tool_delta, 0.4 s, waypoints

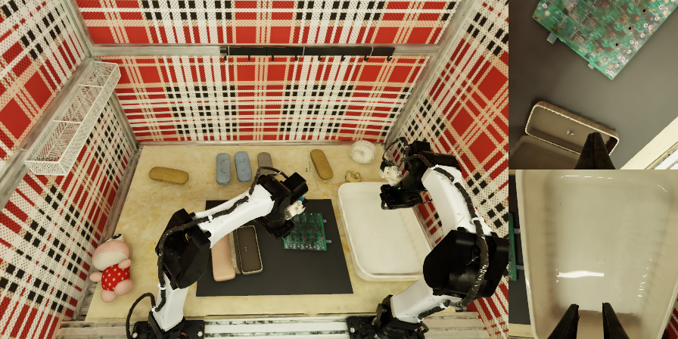R 431 720 452, -2 99 16, 99 0 11, 20. L 79 771 387, 11 99 7, 58 -1 -81, 0. Camera 895, 1 77 64, 100 -1 0

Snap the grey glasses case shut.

R500500500500500500501 L403452478495502535500
